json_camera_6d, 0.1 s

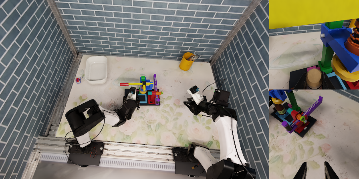R 306 71 813, -47 -17 87, 79 -51 32, 31. L -2 20 910, 23 -69 69, 97 23 -10, 26. Camera 911, 2 -51 -86
{"right": {"position": [0.306, 0.071, 0.813], "rotation": [-0.392, -0.841, -0.374, 0.793, -0.515, 0.325], "gripper": 0.031}, "left": {"position": [-0.002, 0.020, 0.910], "rotation": [0.083, -0.688, -0.721, 0.969, 0.225, -0.103], "gripper": 0.026}}

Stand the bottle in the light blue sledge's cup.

{"right": {"position": [0.306, 0.071, 0.813], "rotation": [-0.392, -0.841, -0.373, 0.793, -0.515, 0.326], "gripper": 0.031}, "left": {"position": [-0.003, 0.023, 0.915], "rotation": [0.088, -0.691, -0.718, 0.968, 0.229, -0.102], "gripper": 0.015}}
